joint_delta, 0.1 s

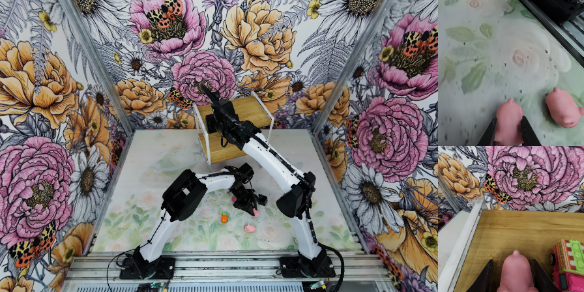R joints 41 125 137 -39 19 10, 491 55 345, 85 31 -43, 34 -94 0, 44. L joints -49 132 94 -42 44 69, 216 -123 33, -43 -55 -71, -82 56 6, 23. Camera -126 42 893, 64 -1 -77, -1 -100 1

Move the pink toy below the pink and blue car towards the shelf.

R519410426484531517501 L497434432648454338495
